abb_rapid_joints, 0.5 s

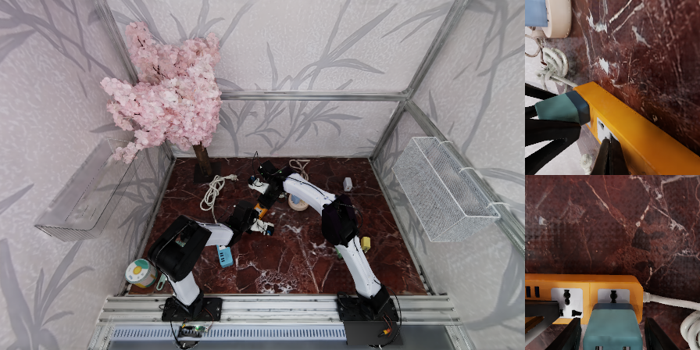R joints 39 138 124 -58 -6 -17, 412 47 62, 17 27 -95, 84 -55 -1, 57. L joints -32 99 37 23 -2 89, 358 88 41, 68 -39 -63, -54 31 -78, 0. Camera -122 64 890, 64 0 -77, 0 -100 0
T_ROB_R: MoveAbsJ [38.5,138.0,123.5,-57.9,-5.7,-17.1], vmax, fine, tool0;
T_ROB_R: g_MoveTo 56.5;
T_ROB_L: MoveAbsJ [-31.6,98.5,37.4,22.6,-1.7,88.8], vmax, fine, tool0;
T_ROB_L: g_MoveTo 0.0;

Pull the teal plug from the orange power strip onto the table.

T_ROB_R: MoveAbsJ [38.6,138.0,123.5,-57.8,-5.5,-16.9], vmax, fine, tool0;
T_ROB_R: g_MoveTo 0.0;
T_ROB_L: MoveAbsJ [-31.6,99.7,36.7,18.5,-1.6,88.9], vmax, fine, tool0;
